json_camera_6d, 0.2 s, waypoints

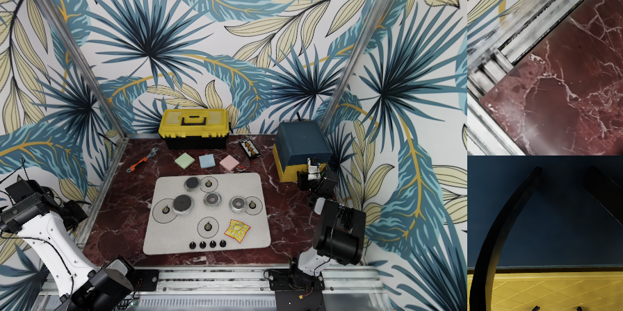R 323 81 939, -10 -43 90, 99 -5 9, 51. L -520 215 665, -29 37 88, 68 -57 46, 51. Camera 888, 1 -62 -78
{"right": {"position": [0.323, 0.081, 0.939], "rotation": [-0.010, -0.900, -0.435, 0.995, -0.053, 0.087], "gripper": 0.051}, "left": {"position": [-0.520, 0.215, 0.665], "rotation": [-0.673, -0.734, 0.093, 0.682, -0.567, 0.462], "gripper": 0.051}}

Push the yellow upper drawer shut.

{"right": {"position": [0.329, 0.062, 0.932], "rotation": [-0.029, -0.870, -0.491, 0.996, -0.066, 0.058], "gripper": 0.052}, "left": {"position": [-0.520, 0.215, 0.665], "rotation": [-0.673, -0.733, 0.093, 0.681, -0.567, 0.463], "gripper": 0.052}}
